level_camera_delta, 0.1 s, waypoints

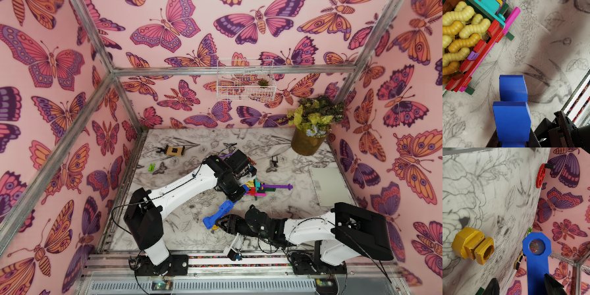R -13 787 249, -86 43 27, -46 -88 -9, 40. L 54 723 336, 32 95 4, 55 -16 -82, 20. Camera 885, -1 78 63, 100 2 0

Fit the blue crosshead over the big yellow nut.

R488490506503502504501 L502500496499499499480
